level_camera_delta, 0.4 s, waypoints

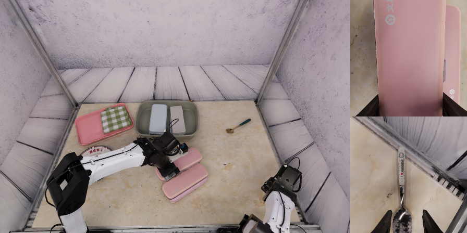R 418 826 281, 44 85 29, 60 -4 -80, 39. L -28 790 378, 31 94 18, 52 -1 -85, 74. Camera 890, -1 76 65, 100 1 0

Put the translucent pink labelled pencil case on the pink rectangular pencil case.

R501493511507497499499 L500500500500500500459
